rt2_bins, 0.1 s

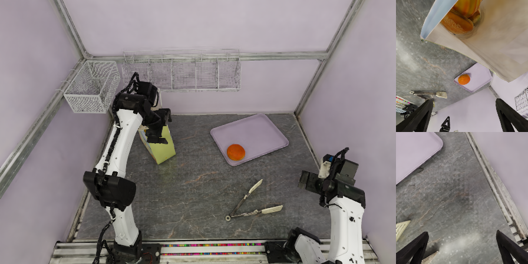R 212 -411 152, 52 -21 -83, -38 -93 0, 96. L 390 179 276, 30 -34 -89, 92 -15 36, 92. Camera -121 57 881, 64 -1 -77, -2 -100 0

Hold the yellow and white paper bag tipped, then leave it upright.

0 128 128 128 128 128 128 2 129 130 129 126 129 131 13
